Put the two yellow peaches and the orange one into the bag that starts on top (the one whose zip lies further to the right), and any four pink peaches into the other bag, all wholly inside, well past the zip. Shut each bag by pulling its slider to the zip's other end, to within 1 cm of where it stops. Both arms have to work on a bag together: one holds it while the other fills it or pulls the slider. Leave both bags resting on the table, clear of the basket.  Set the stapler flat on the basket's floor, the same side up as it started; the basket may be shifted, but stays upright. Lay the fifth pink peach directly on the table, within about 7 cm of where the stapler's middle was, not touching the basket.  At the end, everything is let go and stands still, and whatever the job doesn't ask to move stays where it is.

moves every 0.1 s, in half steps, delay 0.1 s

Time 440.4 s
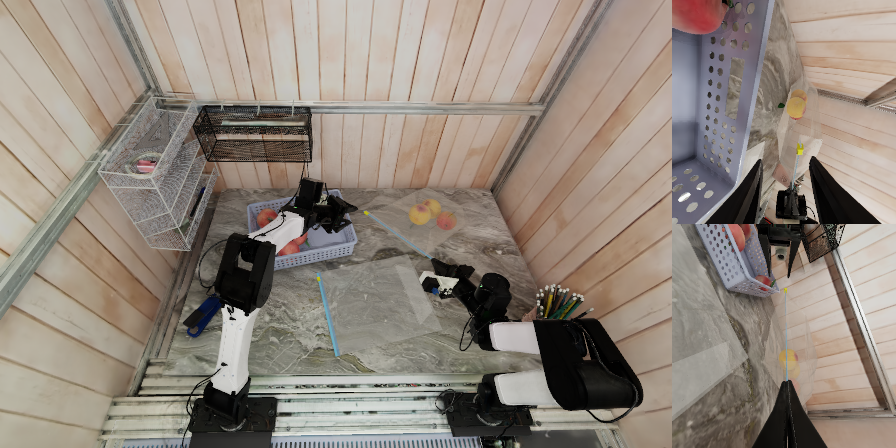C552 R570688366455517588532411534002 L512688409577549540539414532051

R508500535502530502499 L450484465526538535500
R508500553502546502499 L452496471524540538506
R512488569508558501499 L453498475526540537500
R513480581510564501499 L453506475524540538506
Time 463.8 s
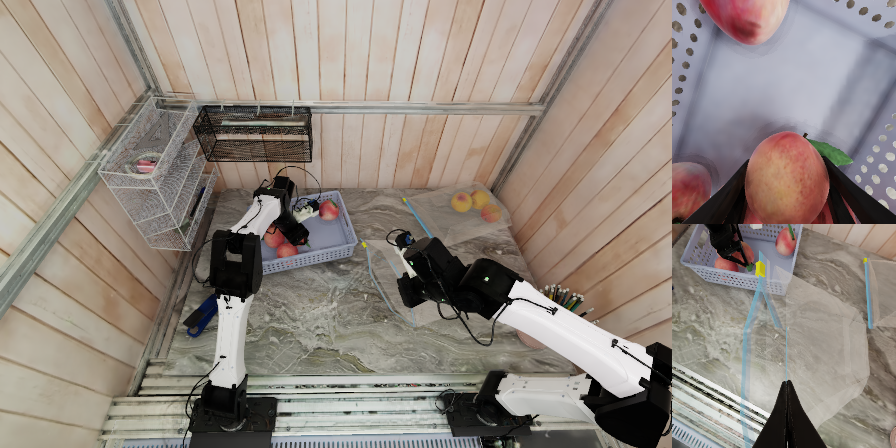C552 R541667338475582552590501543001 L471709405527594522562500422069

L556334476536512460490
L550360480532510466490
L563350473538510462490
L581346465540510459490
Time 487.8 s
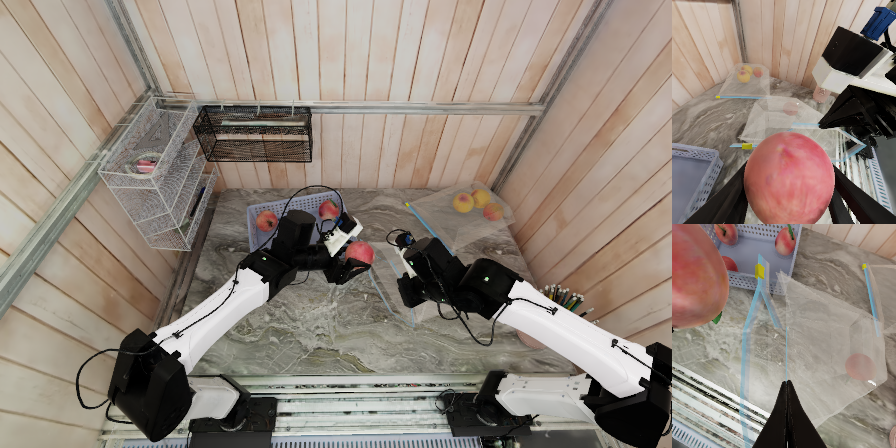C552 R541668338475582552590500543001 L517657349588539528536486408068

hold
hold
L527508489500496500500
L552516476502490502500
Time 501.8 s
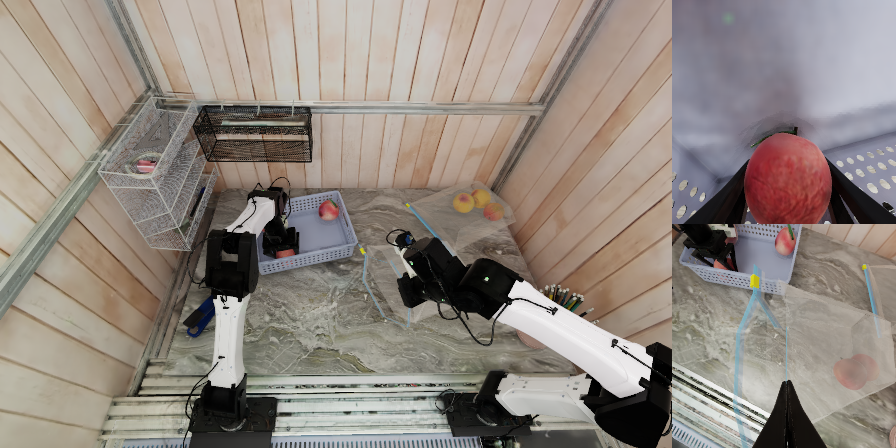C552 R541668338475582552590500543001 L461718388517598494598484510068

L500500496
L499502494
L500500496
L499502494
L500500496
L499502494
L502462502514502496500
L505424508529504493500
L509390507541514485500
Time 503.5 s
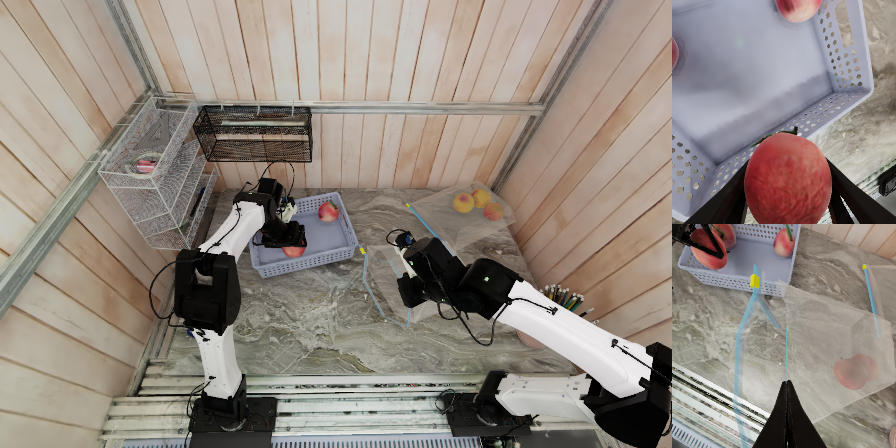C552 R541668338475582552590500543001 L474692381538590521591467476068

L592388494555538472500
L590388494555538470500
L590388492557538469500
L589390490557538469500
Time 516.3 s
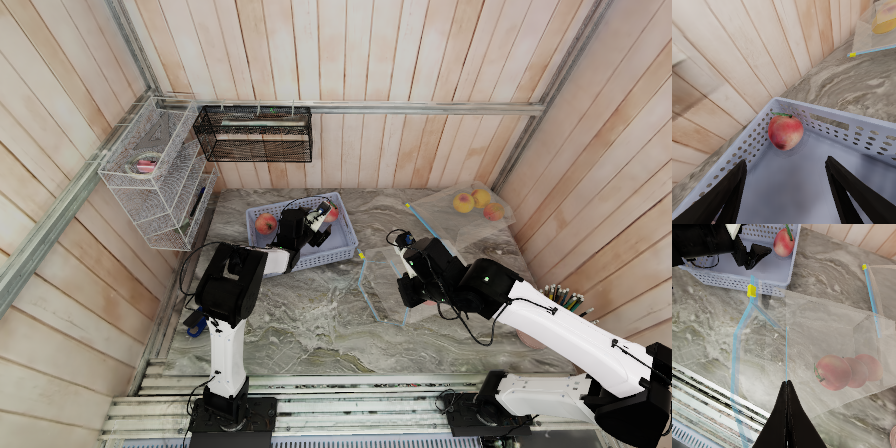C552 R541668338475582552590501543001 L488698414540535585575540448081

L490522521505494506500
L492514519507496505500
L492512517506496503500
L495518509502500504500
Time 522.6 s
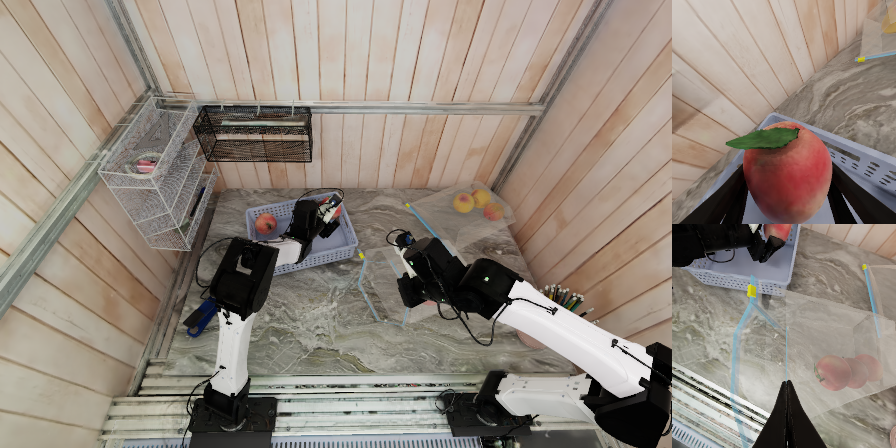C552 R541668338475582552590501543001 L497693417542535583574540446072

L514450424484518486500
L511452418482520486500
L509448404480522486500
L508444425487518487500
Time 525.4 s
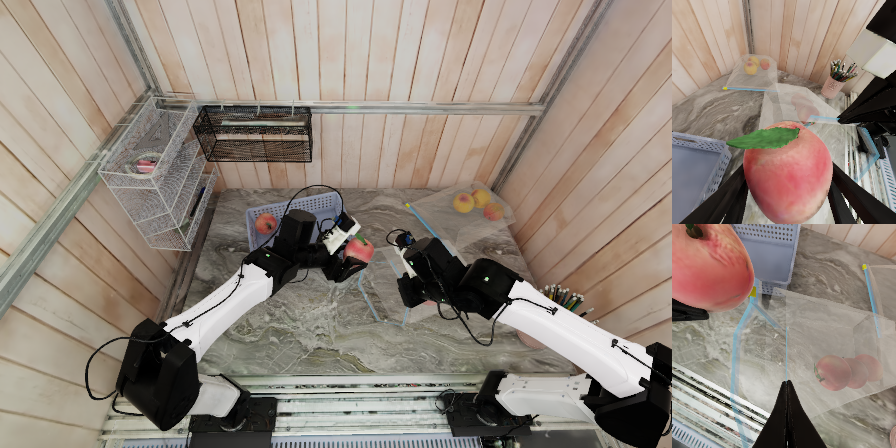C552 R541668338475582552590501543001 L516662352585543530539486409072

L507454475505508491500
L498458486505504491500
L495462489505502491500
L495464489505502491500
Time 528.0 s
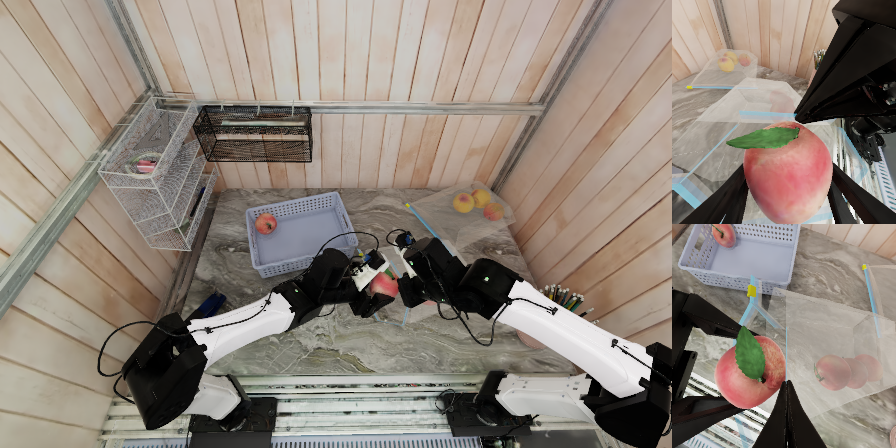C552 R541668338475582552590500543001 L532675337586542528536487407072

L517542506499498508500
L517536506499498508500
L515524508501496506500
L515516508
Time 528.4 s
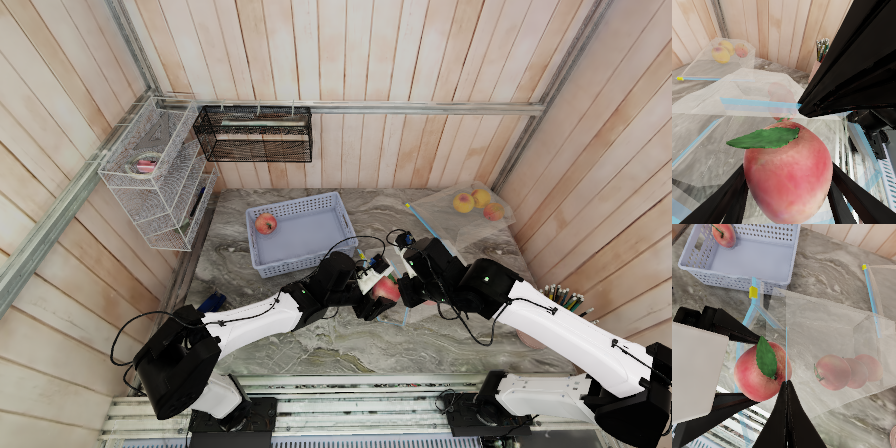C552 R541668338475582552590500543001 L534680337585546526536486408072

L515516508500496504500
L515520508501498506500
L511516511
L507514509
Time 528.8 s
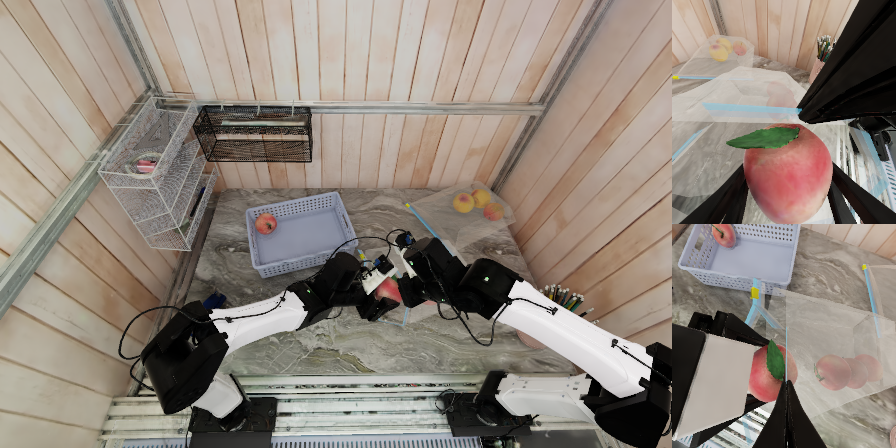C552 R541668338475582552590500543001 L536681337584547525535486407072

L503514506
L501514506
L500516504
L500516504
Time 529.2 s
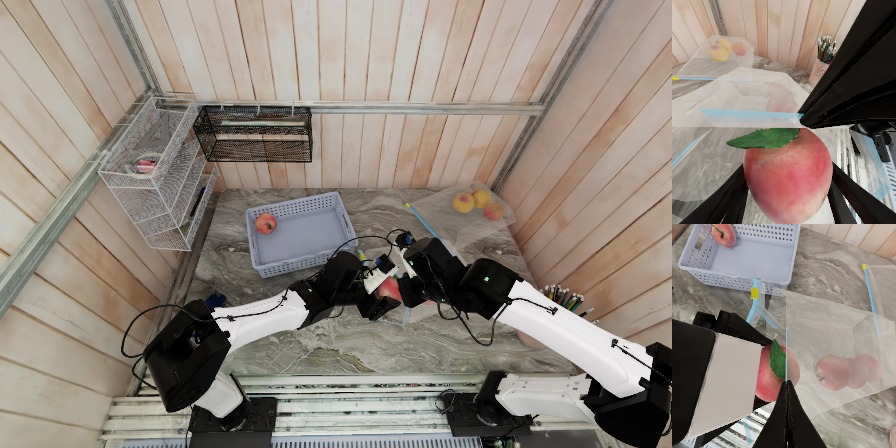C552 R541668338475582552590500543001 L536681338584547526536486408072

L500512504
L500508504
L498504502
hold
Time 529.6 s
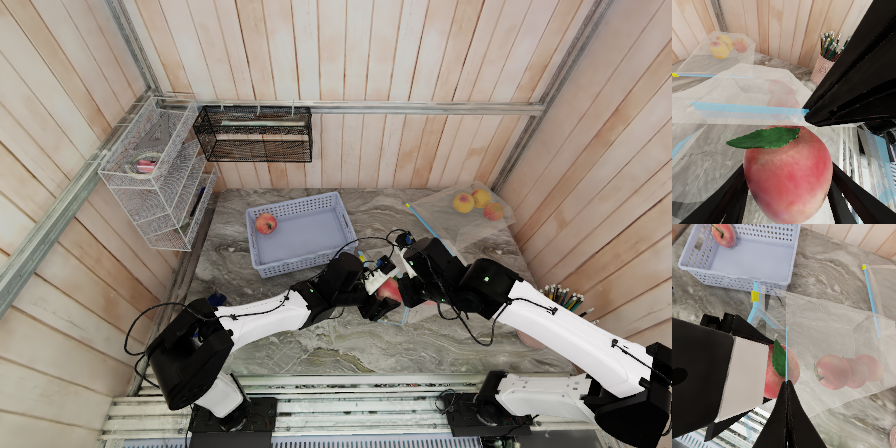C552 R541668338475582552590500543001 L537683338583549526537487408072

hold
hold
L500500502500500500515
L500500500500500500515
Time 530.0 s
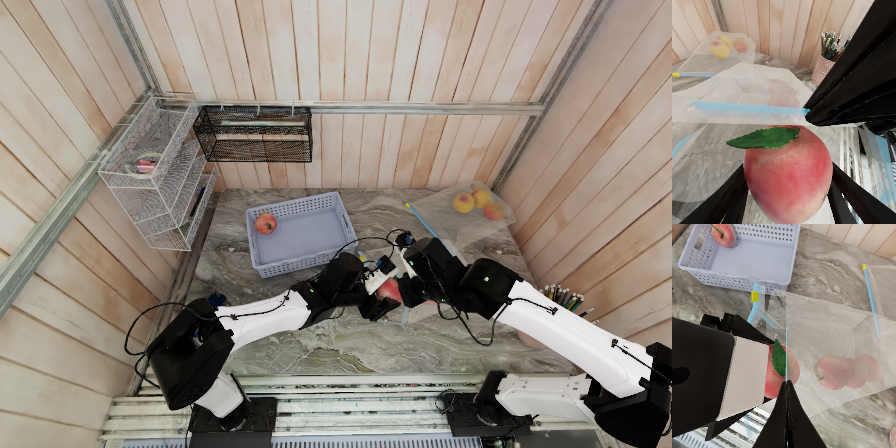C552 R541667338476582552591500542001 L537683338583549526537487408076

L500500502500500500510
R500504496 L498500502
R500504496
R500504498
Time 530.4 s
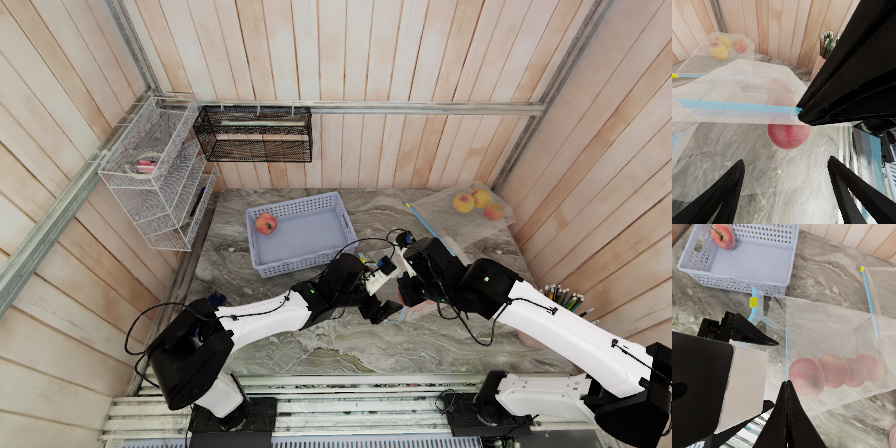C552 R541667338476581553591500542001 L537683337583548526536487408086

R502502498 L472494487496502504500
L449484474493506507500
L436478465491506509500
L424466470493508507500
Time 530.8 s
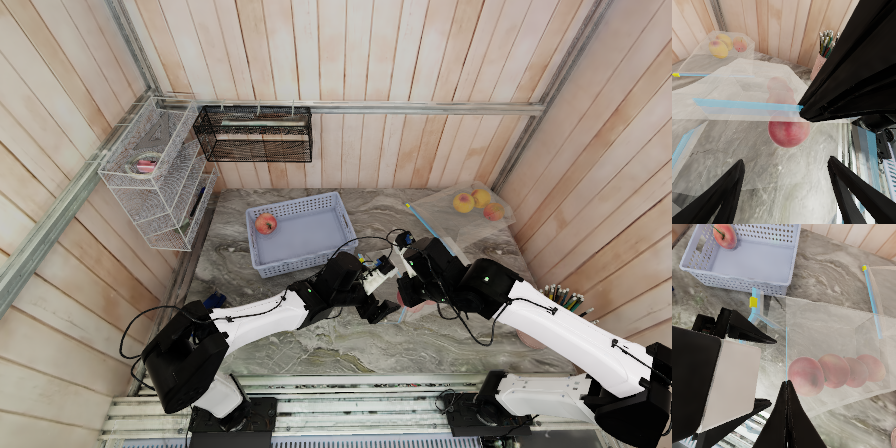C552 R541667338474582551590501543001 L533679337583549526537488408086

L421470475492510505500
L426482482491512505500
L429480492488510503500
L434474499486508502500
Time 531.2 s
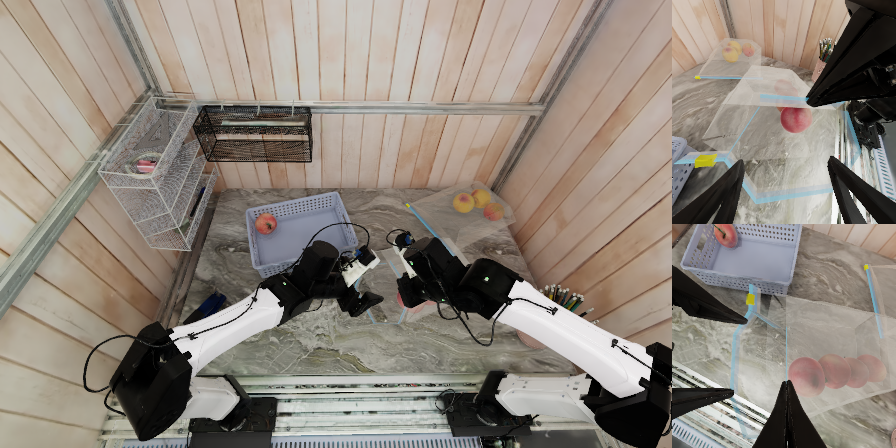C552 R541668337474582551590501543001 L521674339583550526537488408086

L442466504488506499500
R509508505508504485500 L457462509477500496500
R513514511517506472500 L471470507466494498500
R515522510524508461500 L481484506453490497495
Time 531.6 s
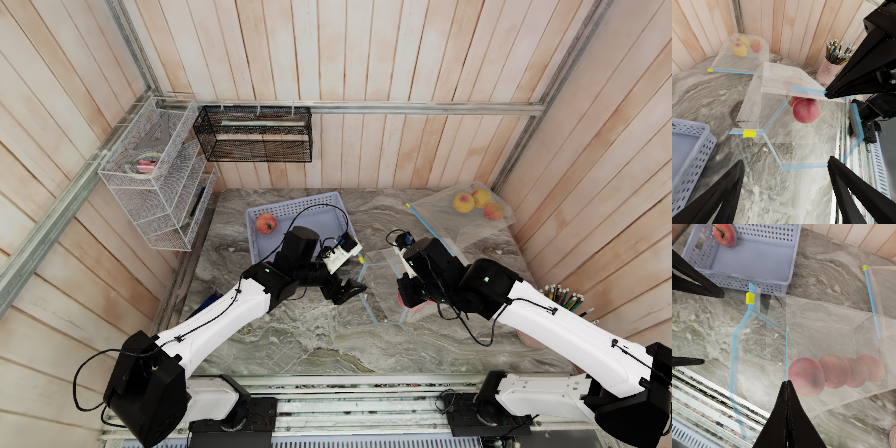C552 R541668337478582553590497543001 L513668345582551526540482410086

R514528515525508455500 L487504508442486500495
R514530515525508453500 L488518503436486501491
R516528516527510453500 L488518501434484501492
R511532509525506453500 L488512501436484499491
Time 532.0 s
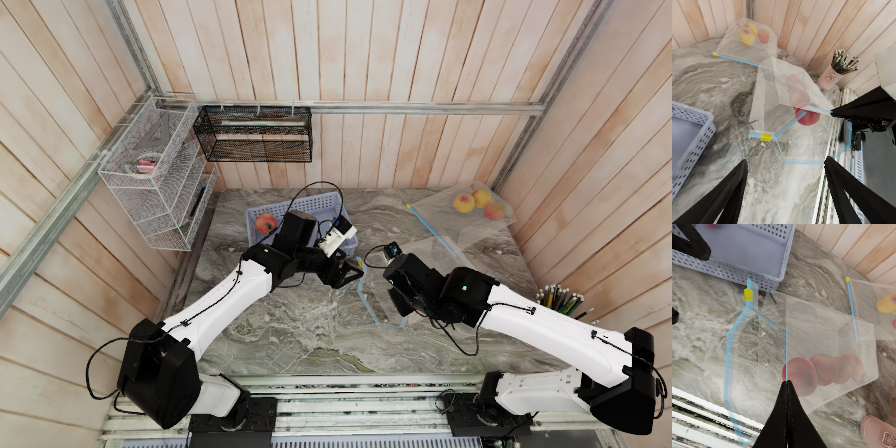C552 R540672337494579561586473543001 L512668350579557521548463420075

R504538504521504455500 L490508501436484499494
R506526503517506468500 L490506501436484499492
R511512507512508481500 L490508499434484499495
R517500510509508491500 L490508497433484497493
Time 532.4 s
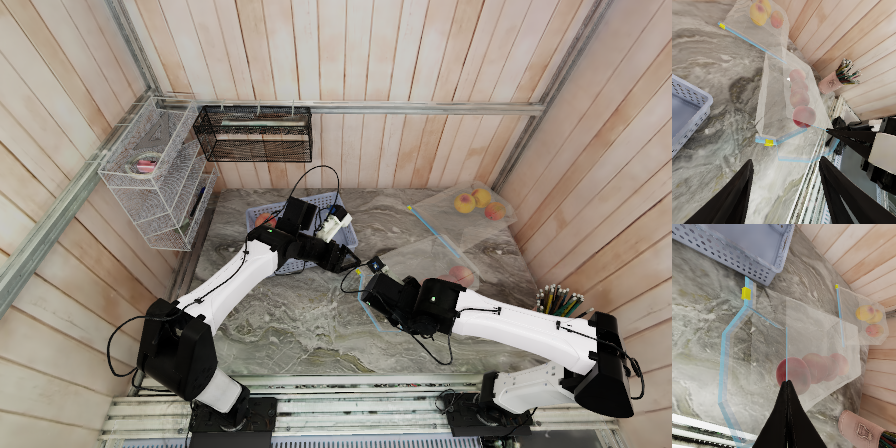C552 R538678336505575566579457543001 L510669356578561514555446436065

R515496508507508493500 L490508497433484497495
R513498507507506493500 L490506497431484498493
R513498507506506495500 L490504497432484500495
R511500505506506495500 L489504495432484500493
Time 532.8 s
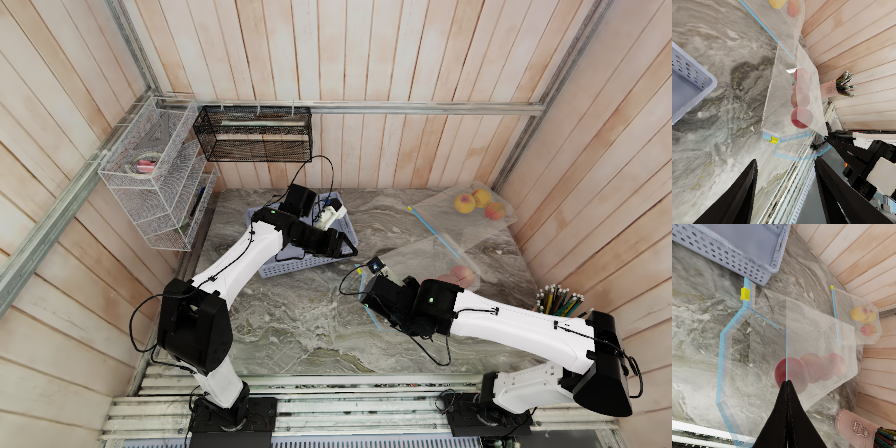C552 R539677337507573568579455541001 L509670361577564506560432457057

R508502503 L489504493432484500495
R504504502 L491504491429484498493
R504506500 L491502491429482498495
R500504498 L491502491427482498492
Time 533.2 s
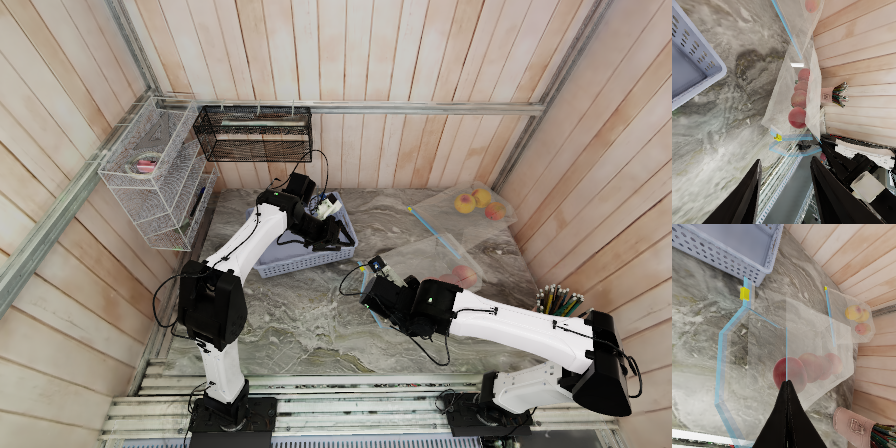C552 R540677337509572569580453538001 L508671366576564497563425480048

R500502498 L491500491427482498495
L491498491427482498493
L489498489425480498495
L492498487437484499492
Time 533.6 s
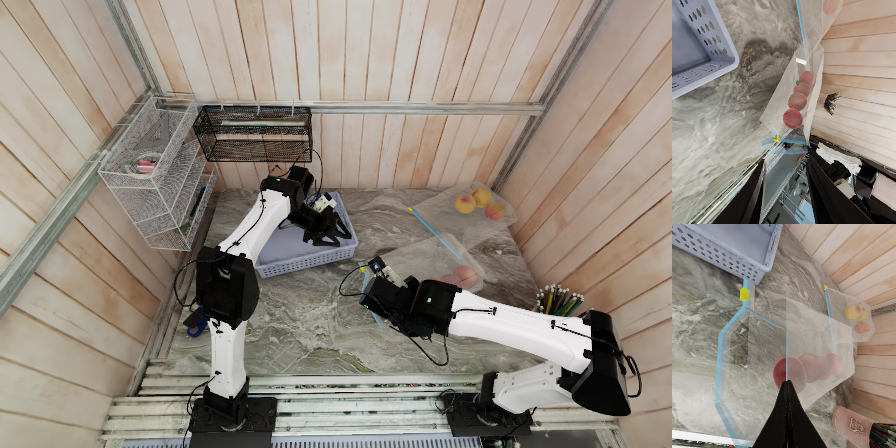C552 R541677337510572569580453538001 L507672372577562488563423505039

L494496487449488498495
L498496482460492498500
L498494484465492496500
L499496488469494495500
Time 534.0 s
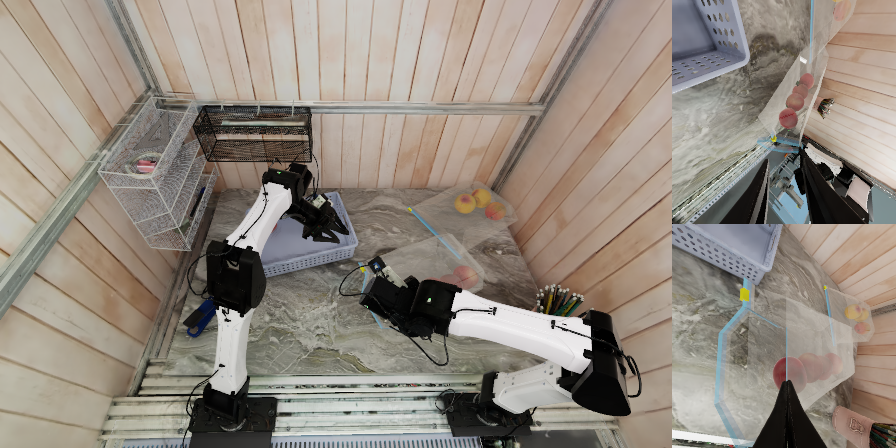C552 R541677337510572569580453538001 L506672374578561484563424517034

L497496492470494497500
L499498494472494497500
L498498484473494497500
L499498476473496497500
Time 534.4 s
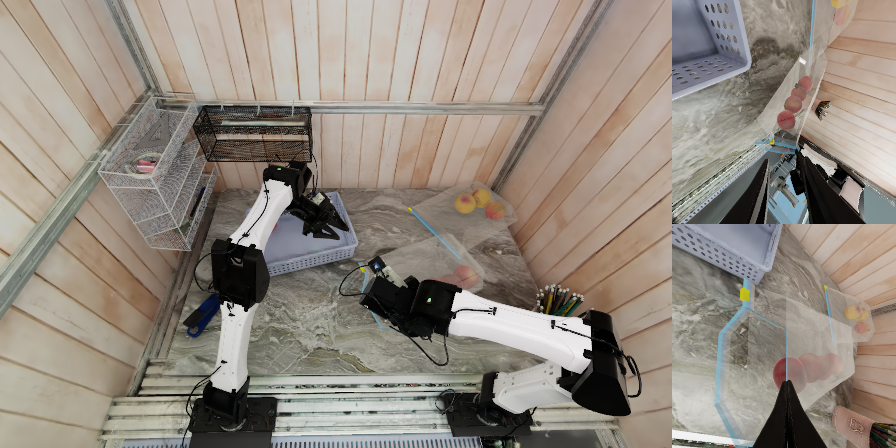C552 R541677337510572569579453538001 L506672377578560484562425520034

L499496474475496497500
L499496476477496496500
L499496476477498496500
L499496476477498496500
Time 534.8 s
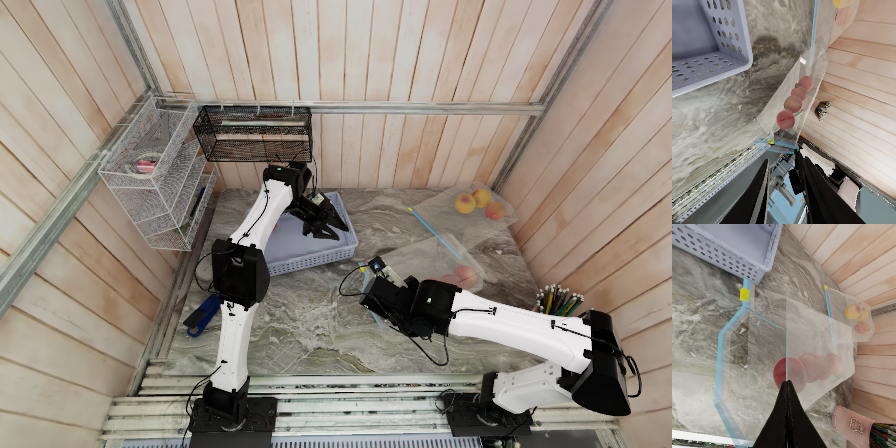C552 R541677337510572569579453538001 L506672376578560483562425523034

L500498480482498498500
L500500486486498498500
L499500492492498499500
L500502496
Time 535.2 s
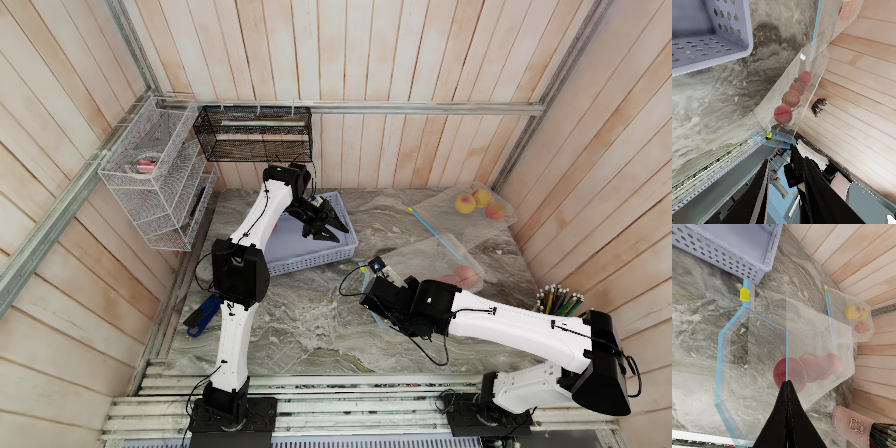C552 R541677337510572569579453538001 L506671374580557479561426529034

L500504498
L500504498
L500504500
hold
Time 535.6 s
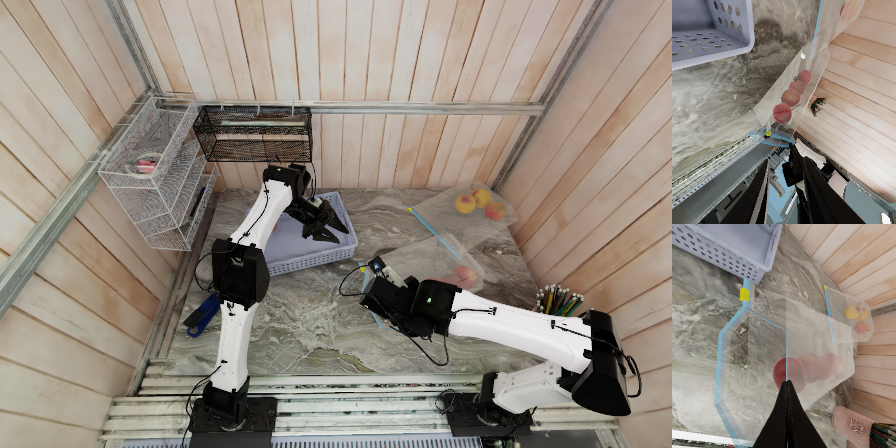C552 R541677337510572569579453538001 L506672373579557479561427530034

hold
hold
L518524500510500499505
L536546498516498496505
L542546499519496494500
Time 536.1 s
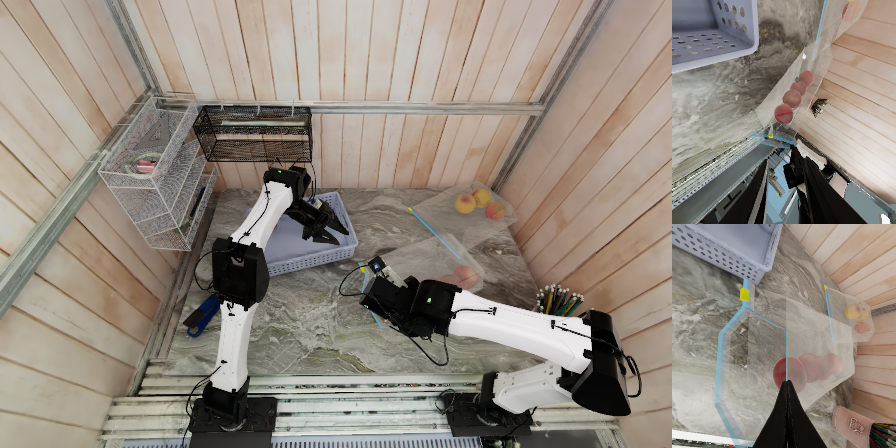C552 R541677337510572569579453538001 L506679372579557477561429534039

L547522493525498493500
L545500491527500493500
L537496486522500496500
L527492491518500496500
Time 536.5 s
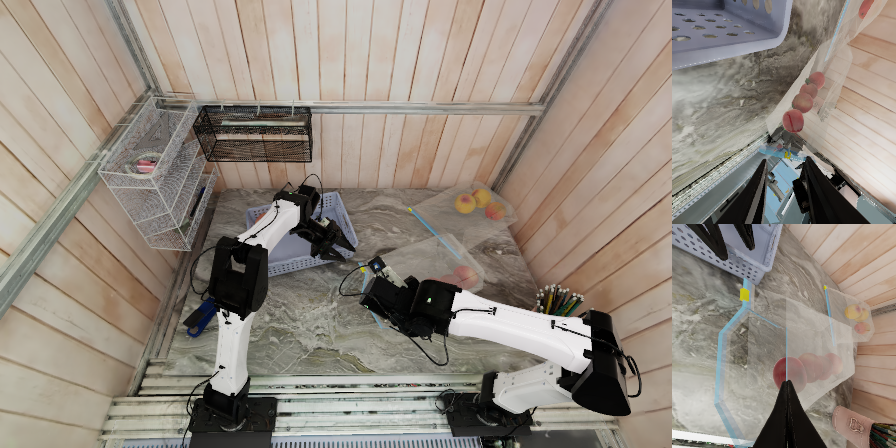C552 R541677337510572569579453538001 L512687367580556478560427533039

L526492495514498498500
L526490497512498499500
L526488495512500501500
L520480498514500500500
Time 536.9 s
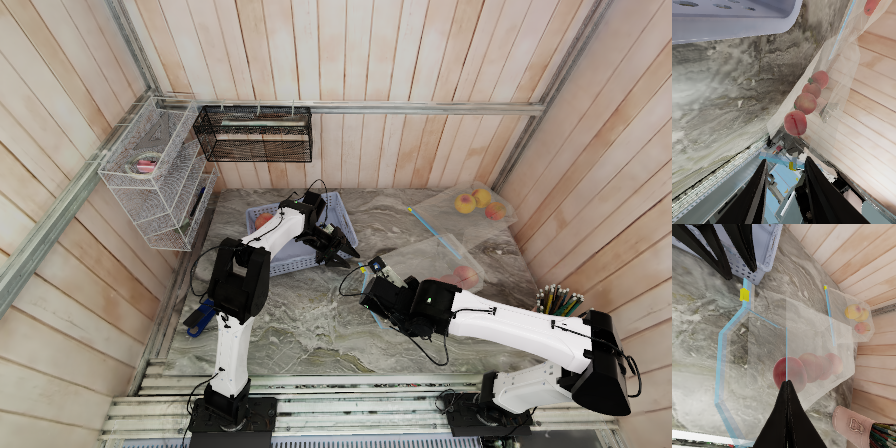C552 R541677337510572569579453538001 L515691365580556478560428535039

L516480498514502500500
L514480498512502501500
L515482494512502501500
L517486492510502501500
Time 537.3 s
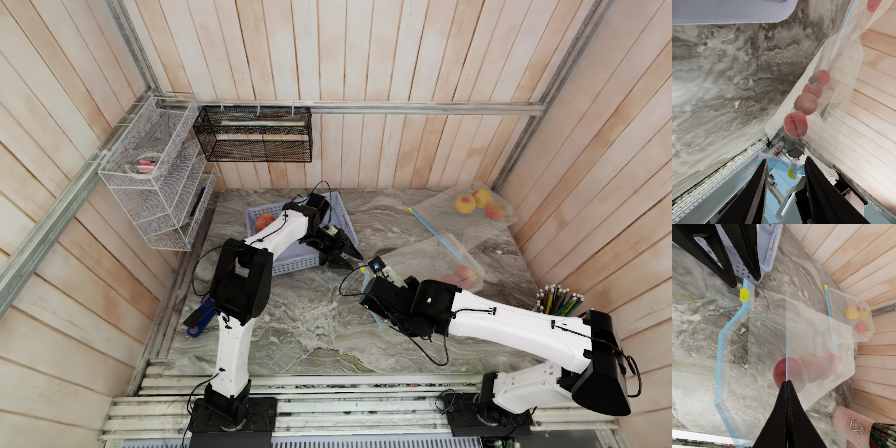C552 R541677337510572568580453538001 L517691364580556477560428534039

L517490492510502501500
L513486494512502501500
L510482499512500501500
L506480501512500501500
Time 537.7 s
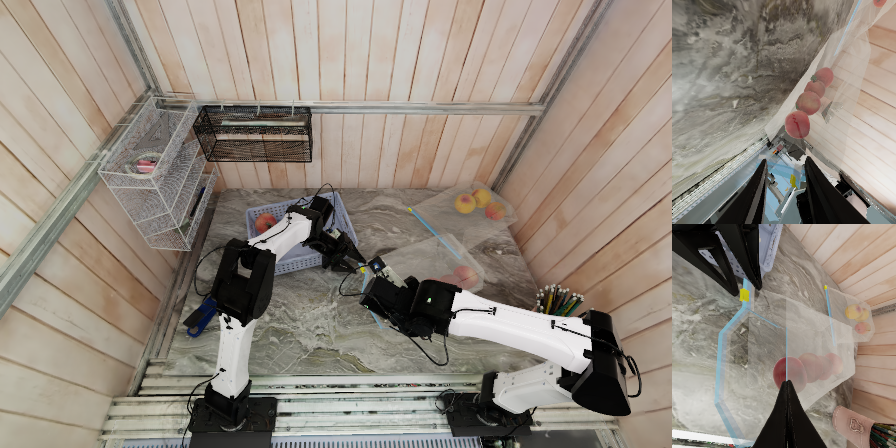C552 R541677337510572568580453538001 L519693362579556476561429535039

L504476504514500500500
L504474504514502498500
L504474504514502498500
L504476502512502499500
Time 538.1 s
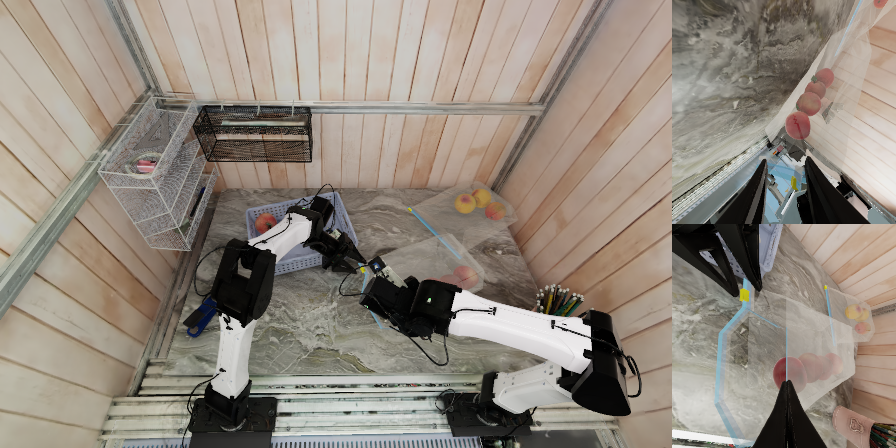C552 R541677337510572568580453538001 L519692363579557477561428533039

L504484502510502499500
L502494502
hold
L500504502
